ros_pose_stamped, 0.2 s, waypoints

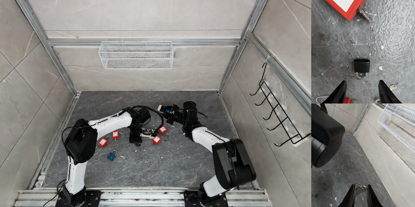R 394 -90 224, 57 80 -20, 75 -41 52, 16. L 295 44 61, -1 0 -100, -100 -1 1, 52. Camera -120 -65 880, 65 0 -76, 0 -100 0
right_pose: {position: {x: 0.3937, y: -0.0904, z: 0.2243}, orientation: {x: -0.563, y: -0.530, z: -0.622, w: 0.125}}
right_gripper: {position: 0.0158}
left_pose: {position: {x: 0.2951, y: 0.0441, z: 0.0613}, orientation: {x: 0.712, y: -0.703, z: -0.003, w: 0.002}}
left_gripper: {position: 0.0518}

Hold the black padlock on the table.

right_pose: {position: {x: 0.3980, y: -0.0922, z: 0.2555}, orientation: {x: -0.537, y: -0.500, z: -0.667, w: 0.132}}
right_gripper: {position: 0.0008}
left_pose: {position: {x: 0.2949, y: 0.0444, z: 0.0613}, orientation: {x: 0.711, y: -0.703, z: -0.003, w: 0.002}}
left_gripper: {position: 0.0522}
